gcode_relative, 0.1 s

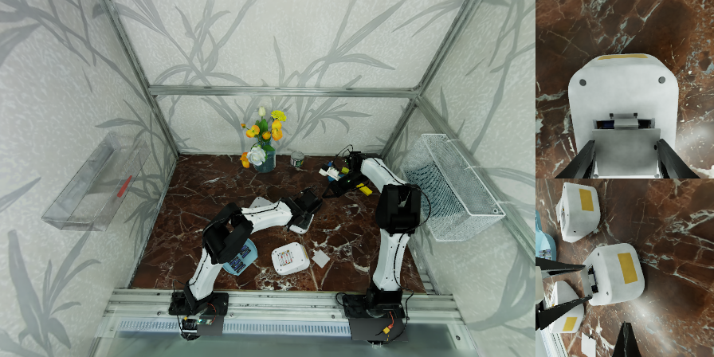R 401 -179 109, -8 65 -75, 59 -58 -57, 0. L 323 -66 56, 43 -20 -88, -46 -89 -2, 53. Camera -131 60 892, 62 1 -78, 1 -100 0

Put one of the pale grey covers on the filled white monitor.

T2 G91 G1 X0.2 Y0.3 Z-0.3 A0.0 B0.0 C0.0 S47.0
